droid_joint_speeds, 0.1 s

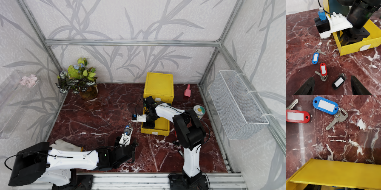R joints 28 113 74 -41 -18 -60, 329 -77 35, 2 35 -94, 100 -2 1, 41. L joints -74 82 37 -1 -45 -35, 200 13 122, 80 -30 -52, -35 -94 -1, 64. Camera -108 -49 898, 63 -1 -78, 0 -100 1

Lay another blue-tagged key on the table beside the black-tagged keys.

[0.00, 0.00, 0.03, -0.04, -0.01, -0.02, 0.53, 0.00, 0.00, 0.00, 0.00, 0.00, 0.00, 0.30]
